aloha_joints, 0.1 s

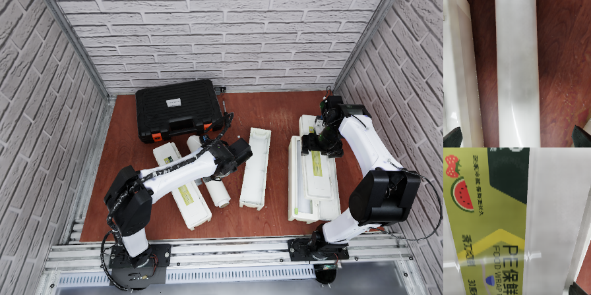R joints -3 93 81 -75 0 5, 302 -322 146, 5 -1 -100, -14 -99 0, 88. L joints -54 103 84 -65 -25 -74, 263 58 120, 38 18 -91, 37 -93 -3, 97. Camera -98 44 878, 51 -3 -86, -4 -100 1
[-0.941, 1.801, 1.471, -1.142, -0.432, -1.299, 0.99, -0.051, 1.621, 1.420, -1.306, 0.005, 0.081, 0.90]

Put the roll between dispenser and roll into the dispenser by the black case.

[-0.912, 1.802, 1.526, -1.152, -0.434, -1.253, 1.00, -0.051, 1.621, 1.420, -1.306, 0.005, 0.081, 0.48]
